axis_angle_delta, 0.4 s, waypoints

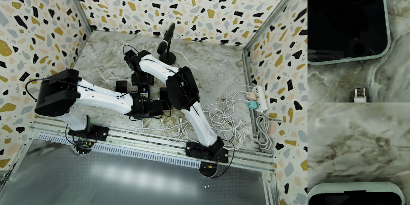R 329 77 15, 13 1 -99, 17 -99 1, 75. L 166 39 14, 43 3 -90, 8 -100 0, 9. Camera -98 -57 701, 42 7 -91, 17 -99 0

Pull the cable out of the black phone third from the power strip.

right position: -0.2 -0.1 -0.2; rotation: -0.45 0.89 -0.13 0.9; gripper: 6.6
left position: -2.6 0.6 0.6; rotation: 0.33 0.59 0.74 3.0; gripper: 0.0
